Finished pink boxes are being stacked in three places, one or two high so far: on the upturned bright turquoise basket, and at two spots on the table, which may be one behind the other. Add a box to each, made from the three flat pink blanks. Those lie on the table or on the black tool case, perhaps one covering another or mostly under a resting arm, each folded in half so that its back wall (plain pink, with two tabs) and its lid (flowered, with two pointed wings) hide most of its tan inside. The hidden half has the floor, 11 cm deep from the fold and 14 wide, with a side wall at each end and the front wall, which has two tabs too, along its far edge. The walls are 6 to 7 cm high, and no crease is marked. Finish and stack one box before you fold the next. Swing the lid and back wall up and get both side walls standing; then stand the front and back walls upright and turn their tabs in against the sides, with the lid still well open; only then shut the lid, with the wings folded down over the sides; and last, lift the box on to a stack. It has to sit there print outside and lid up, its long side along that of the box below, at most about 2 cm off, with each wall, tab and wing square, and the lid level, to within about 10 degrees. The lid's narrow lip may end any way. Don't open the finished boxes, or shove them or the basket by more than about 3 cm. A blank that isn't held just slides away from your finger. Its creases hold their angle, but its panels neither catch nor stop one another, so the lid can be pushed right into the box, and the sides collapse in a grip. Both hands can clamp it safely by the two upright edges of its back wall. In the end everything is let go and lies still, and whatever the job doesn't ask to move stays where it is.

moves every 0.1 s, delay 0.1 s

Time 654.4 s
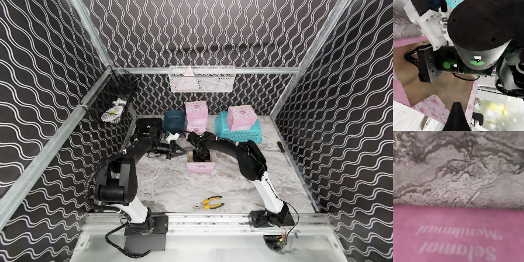C552 R505700344493600500600507501000 L488658336594534499534406498000

R506505499 L507516505497498504500
R506505500 L499519506499497503500
R506505499 L496522505499497503500
R506505499 L496521508499498502500
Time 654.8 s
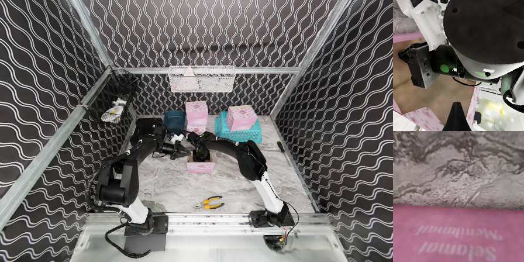C552 R505700344493600500600507501000 L493660335593537497537407501000

R506505499 L496520511
R506505499 L496521513
R506505499 L496519514
R506505499 L496514514
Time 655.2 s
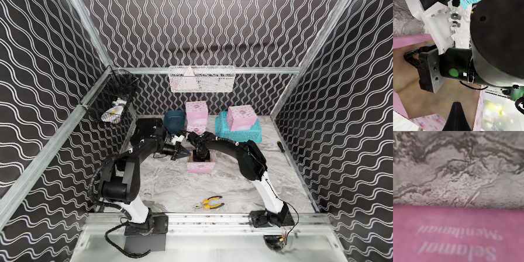C552 R505700344493600500600507501000 L493664337593537497537407502000

R506505500 L495512514
R506505499 L495511515
R506505500 L495511515
R506505499 L495511515502498502500
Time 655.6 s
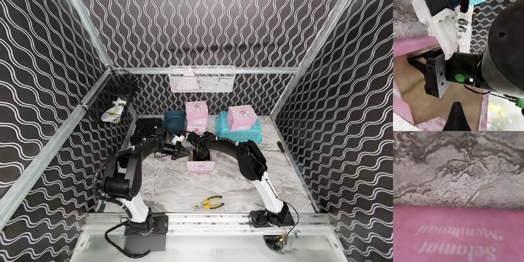C552 R505700344493600500600507501000 L493666339593537496537407503000

R506505499 L495511514503498502500
R506505499 L495509513502498502500
R506505500 L495509511
R506505500 L495509510
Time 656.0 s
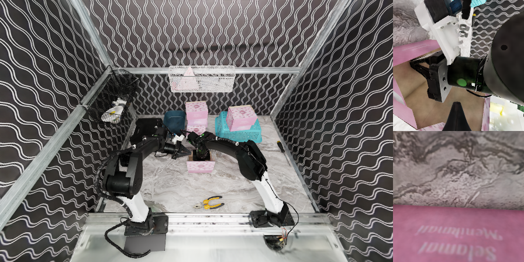C552 R505700344493600500600507501000 L493667340593537497537407502000

R506505499 L495508509
R505505499 L495507509
R506505499 L495507509
R506505499 L495507508
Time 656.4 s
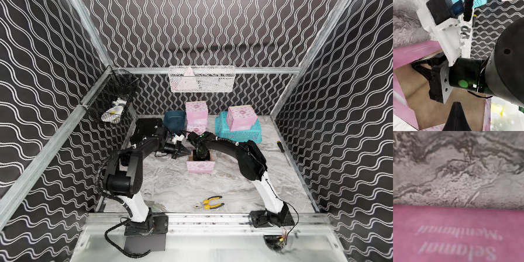C552 R505700344493600500600507501000 L493668341593537497537407502000

R506505500 L497504505
R506505499 L499502502
R506505499
R506505499
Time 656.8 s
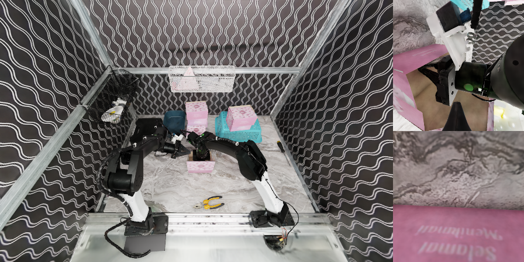C552 R505700344493600500600507501000 L492670343592539499539408502000

R506505499
R506505499 L487495495500500498500
R506505500 L473490491
R506505500 L473490490
R506505499 L479490476500500495500
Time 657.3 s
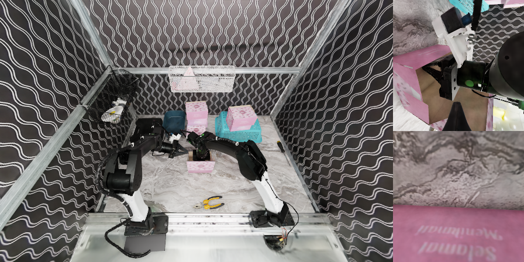C552 R505700344493600500600507501000 L486668343592539501539408502000

R505505499 L487493461499500493500
R506505499 L493493460499500493500
R506505500 L497488457501496492500
R506505500 L501487457503493492500
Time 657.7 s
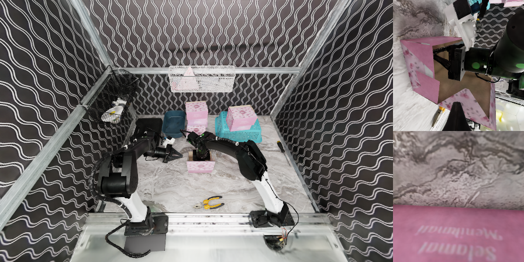C552 R505700344493600500600507501000 L480669336593538503538407505000

R506505499 L503489464503493492500
R505505499 L510487475503489493500
R506505499 L516487483503486493500
R506505500 L526490480502481493500
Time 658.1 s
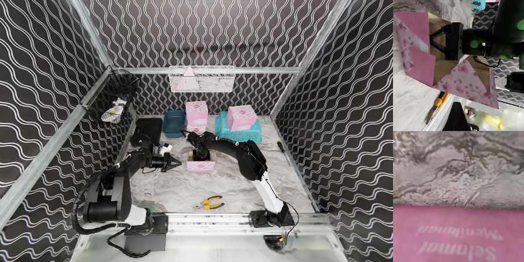C552 R505700344493600500600507501000 L481668324593534512534406508000

R506505500 L533489485503479494500
R506505499 L534492502503475495500
R505505499 L532492517503471496500
R505505499 L530492526504467496500
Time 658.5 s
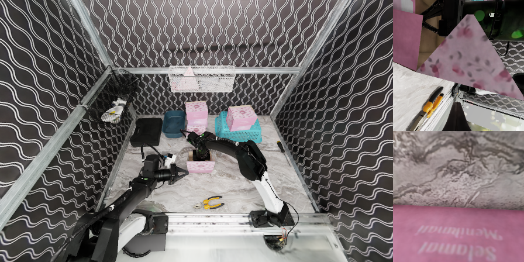C552 R505700344493600501600507501000 L492670313591533524531406512000

R506505499 L527491526505466496500
R506505500 L515490524505471495500
R506505500 L508492521504475495500
R506505499 L504495516504480496500
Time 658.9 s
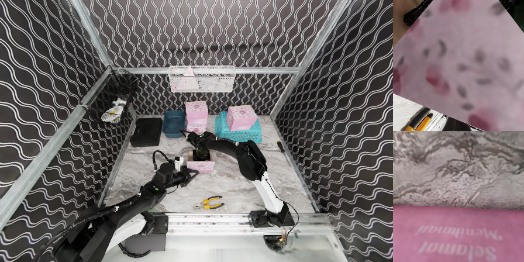C552 R505700344493600501600507501000 L503671316584533542528406518000

R506505499 L506497508504486497500
R506505499 L504498506504491497500
R506505499 L500497509504492498500
R506505500 L498497511504495498500
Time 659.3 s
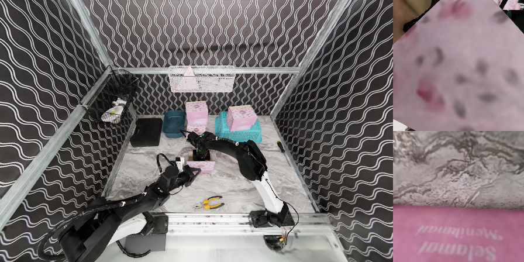C552 R505700344493600501600507501000 L506671318579532552525405520000

R506505499 L498495510503497498500
R506505499 L499492510504498497500
R506505499 L500488511505499497500
R506505500 L501486512505499496500
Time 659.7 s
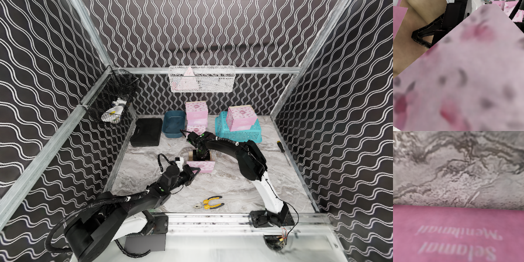C552 R505700344493600501600507501000 L505674320577534554526406522000

R506505500 L501487510505500496500
R505505499 L501487508505500497500
R505505499 L502488505505501497500
R505505499 L502487503505501497500
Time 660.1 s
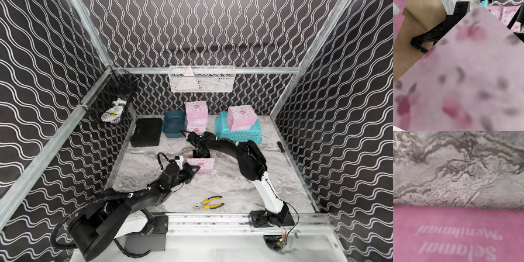C552 R505700344493600501600507501000 L505674323576534555525406523000

R506505500 L502489502505501497500
R506505500 L502489502505501497500
R506505499 L502489502505501497500
R506505499 L501491501504501498500
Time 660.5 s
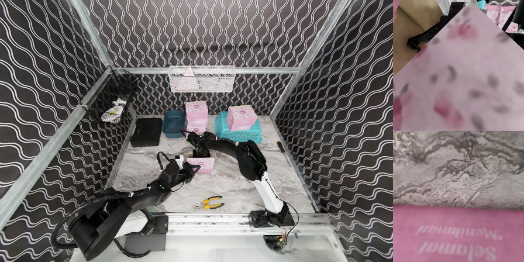C552 R505700344493600501600507501000 L505672323577532555524405521000

R506505499 L501494500503500499500
R506505499 L500497500
R506505499 L500498500
R506505499
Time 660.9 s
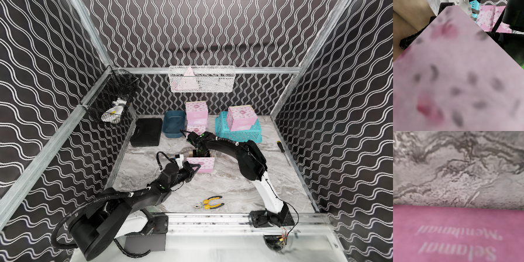C552 R505700344493600501600507501000 L506671324578529556522404519000

R506505500
R506505500
R506505499 L495498500500495500500
R505505499 L491496502500490500500
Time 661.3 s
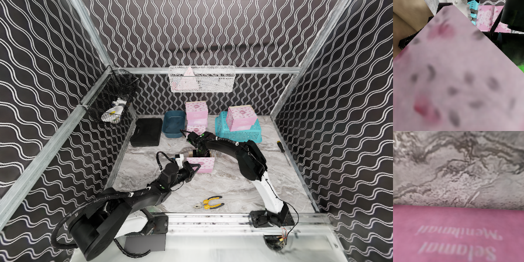C552 R505700344493600501600507501000 L506670324578529556522404518000

R505505499 L491491500499485500500
R506505499 L492493497497483501500
R506505500 L491495498494480501500
R506505500 L488496505493476500500
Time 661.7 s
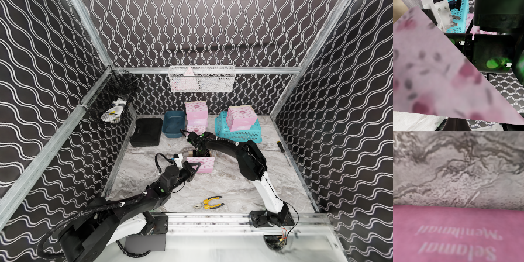C552 R505700344493600501600507501000 L506663323573524564518403515000

R506505499 L487496509493473499500
R505505499 L488494511494472497500
R506505499 L487493510495472497500
R506505500 L485491510495472496500
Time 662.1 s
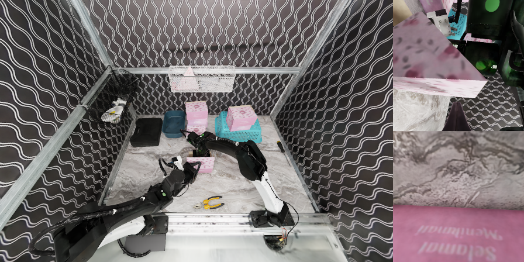C552 R505700344493600501600507501000 L506660323559524577513403521000

R506505500 L490494509496478497500
R506505499 L495499508496484499500
R505505499 L499505507496490501500
R505505499 L500508505496494502500
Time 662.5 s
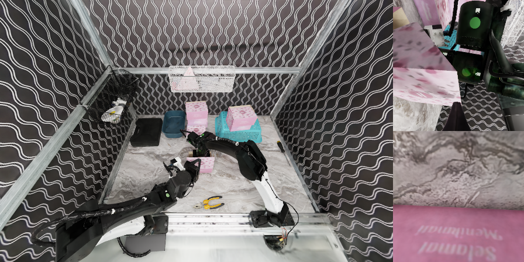C552 R505700344493600501600507501000 L505655326546523586505403523000

R506505499 L500507506497496501500
R506505500 L500506507497497501500
R506505500 L499507508497497501500
R506505499 L499505508
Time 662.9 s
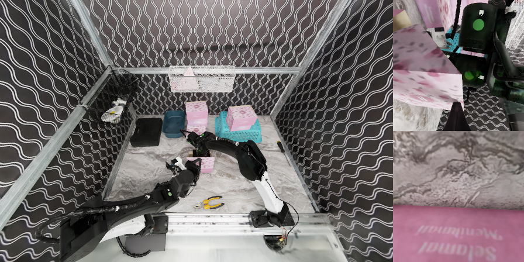C552 R505700344493600501600507501000 L506656327544524586506403524000

R505505499 L498505507
R505505499 L499504505
R506505499 L501502503
R506505500 L501502503
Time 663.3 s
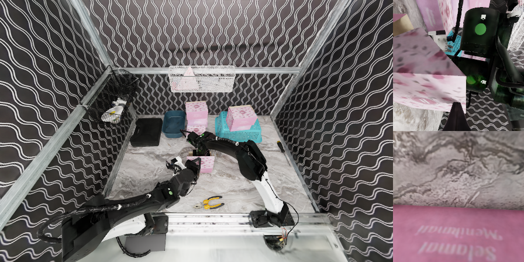C552 R505700344493600501600507501000 L505657328542525587506403525000

R506505500 L501502503
R506505499 L500502502
R506505499 L500502501
R506505499 L500502500
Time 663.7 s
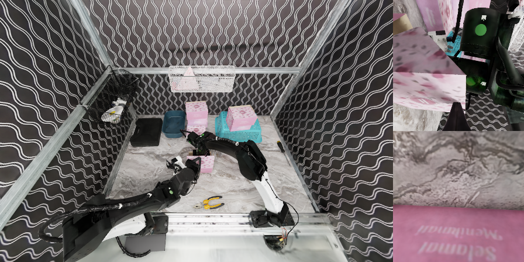C552 R505700344493600501600507501000 L505657329542525587505403525000

R506505499 L500502500
R506505499 L500503500
R506505499 L500503500
R506505500 L499502500
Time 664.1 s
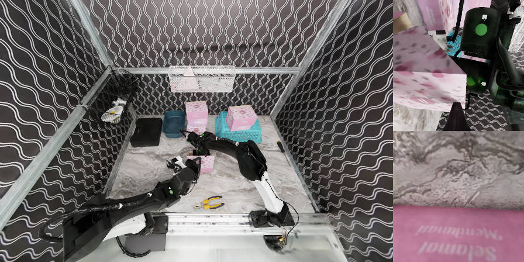C552 R505700344493600501600507501000 L505657329542526587505404526000

R506505500
R506505499
R505505499
R505505499
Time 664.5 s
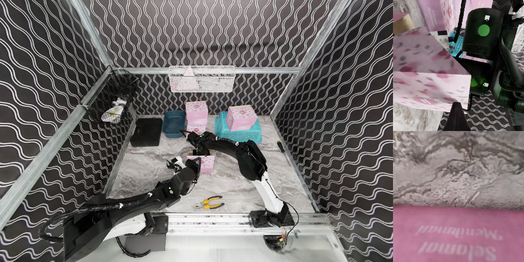C552 R505700344493600501600507501000 L505658329542527587506404527000

R506505499
R508493499 L498496498
R509481497 L497493496
R508469498 L497485497
R506457499 L499479498
R501443504500499503500 L501482499
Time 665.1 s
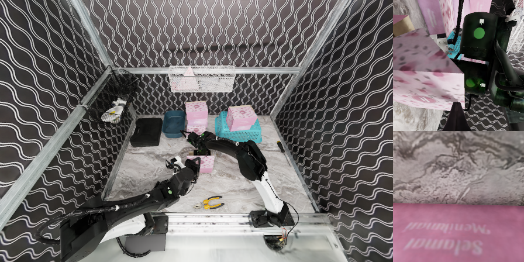C552 R507698343498600499600502501000 L505654328542526587505404526000

R498437506501499506500 L501490499
R501437503499499506500 L500497499
R502448500499499506500
R501446504499499510500 L500498499
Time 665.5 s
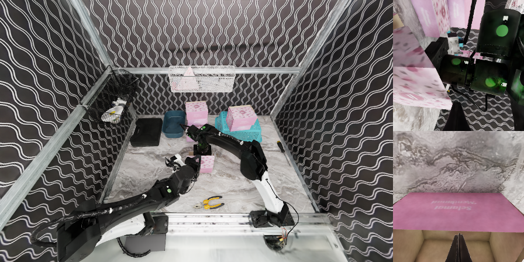C552 R507686346497600501600503499000 L505652329542526587506404527000

R500447506498500513500 L500497499
R498440511499501517500 L500497499
R509444514500501520500 L500497499
R522455511499500520500 L500496499
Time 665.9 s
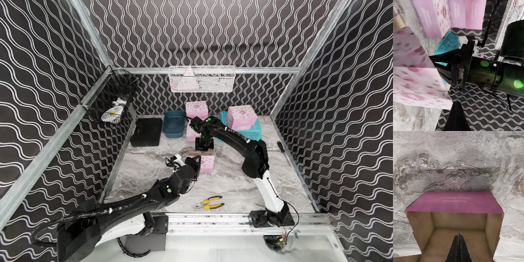C552 R509674351488599502599512495000 L505652329542527587506404527000

R519465505499498517500 L500496499
R519469502502497518500 L500497499
R518473499503496519500
R521476493503495519500
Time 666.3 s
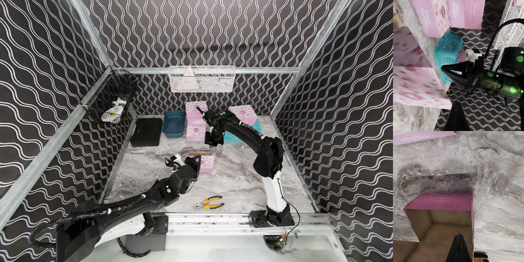C552 R521671352482598499598518490000 L505652328542526587506404527000

R523470497505496521500 L504499507
R526469504507497522500 L508498514
R521470503506496521500 L511499517
R516477491507492517514 L510503519
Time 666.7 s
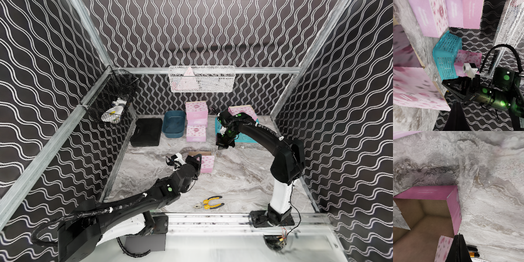C552 R534669349471596499595528488000 L506651330542526587505404527000

R511483478507488514513 L508506517
R505486474507487512511 L507505514
R503484472508486512514 L505504509
R502486472509486512514 L503503505
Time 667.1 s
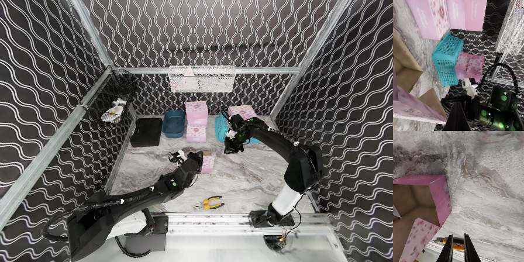C552 R541669342466594498594534493016 L508653335541528587505404528000

R501487476508488510507 L502502503
R490489477508488510514 L502503502
R480492480508488510514 L501505502
R477495479507489510508 L501506502
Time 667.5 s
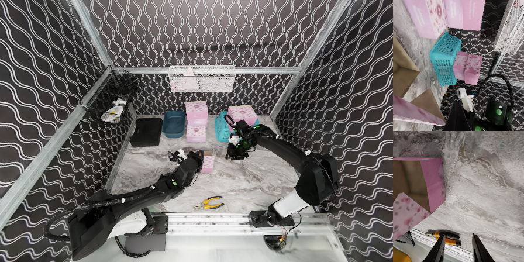C552 R544671333464593498593536502036 L508651336541526587504404527000

R479498486506491510500 L501506502
R483498497506494510500 L501507501
R486499503505496509500 L500506501
R486496504505496509500 L500505500
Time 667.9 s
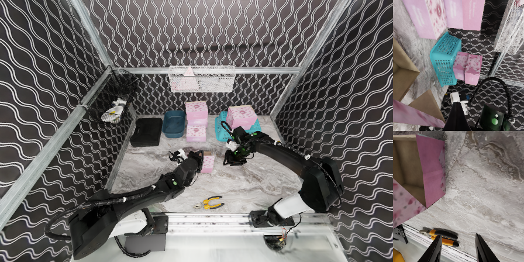C552 R542675328464593497593536508040 L508652336541526587505404526000

R487495502504496509500 L499504500
R488495500504496508500 L499505499
R489496499503496508500 L499505499
R489495499503496508500 L499504499
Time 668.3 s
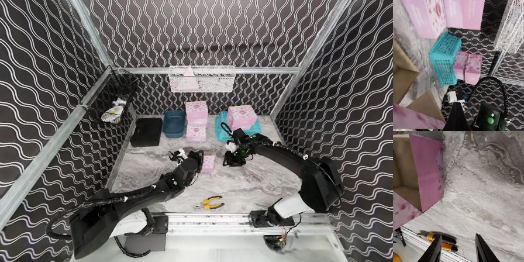C552 R542678328463593498593537508040 L509652336542526587505404526000

R489495499503496508500 L499502499
R489494499504496508500
R488491500504496508500
R488488501504496508500
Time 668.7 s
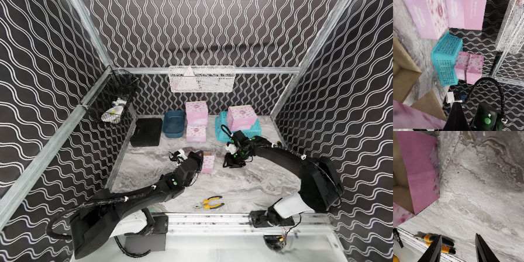C552 R542681327464593498593536508040 L508653336542526587506404526000

R487485502504496509500
R487485501504496508500
R488485501503496508500
R488485500503496508500
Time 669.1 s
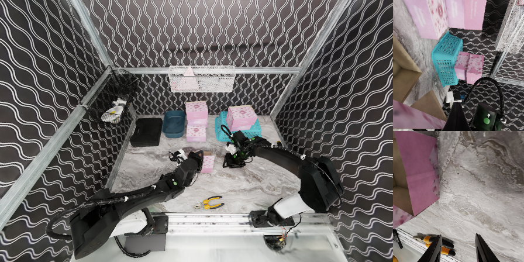C552 R542682327463593499592537508040 L508653336542526587506404526000

R490486500503497507500
R492489501502498506500
R494493501501498504500
R497497502
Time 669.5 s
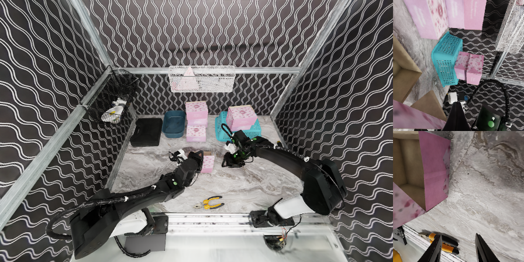C552 R540679327458591500590542511040 L508653336542526587506404526000

R499498502
R499499503
R500499503
R500500502
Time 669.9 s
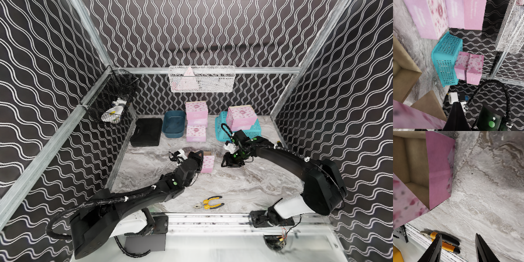C552 R539678327456590499589544513040 L508653336542526587506404526000

hold
R501502500
R501502500
R501502500
R501502500
R501502500
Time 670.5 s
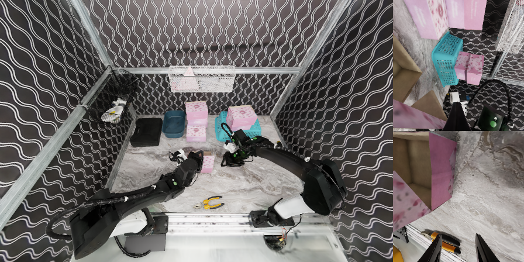C552 R539678327456590500589544513040 L508653336542526587506404526000

hold
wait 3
L501502501
L501504501
L501506501
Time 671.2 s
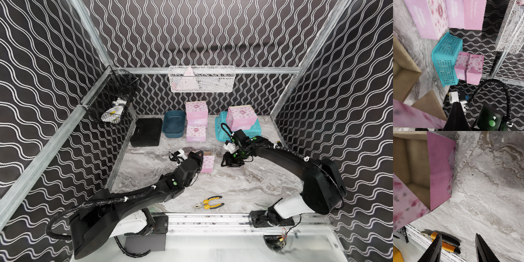C552 R539678327456590499589544513040 L508653336542526587506404526000

L501508501
L502508502
L502509503
L502510505
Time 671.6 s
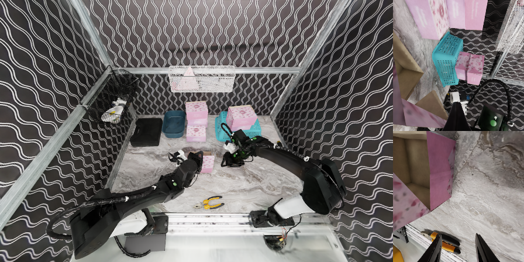C552 R539678327456590499589543513040 L508654336542526587505404526000

L502511507
L501511511
L501511514
L501515517497501502500
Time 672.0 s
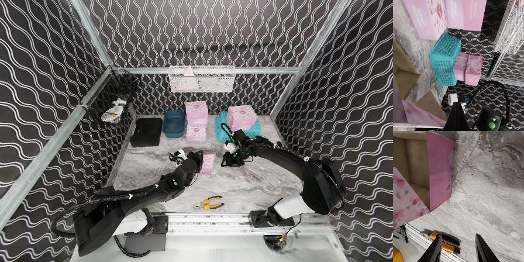C552 R539678327456590499589543513040 L508654338542524588503403525000

L502516518495501502500
L504510514496501502500
L506505513497501500500
L506502512497501499500
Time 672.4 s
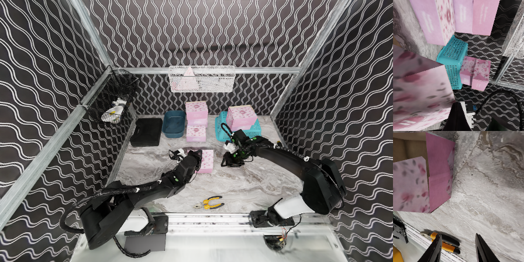C552 R539678327457590499589543513040 L507660341541529586506405529000

L504503514496500499500
L503503513496500499500
L502501513496500499500
L502500513496500499500
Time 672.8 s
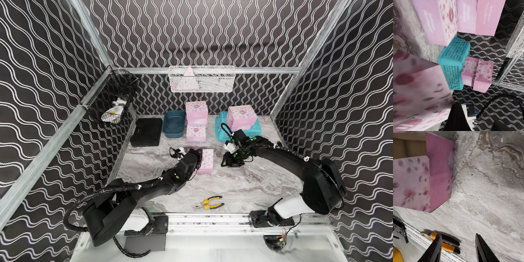C552 R539678327457590499589543513040 L508661344542532585506406533000

L502499512497500499500
L503500510
L503501507
L503500506
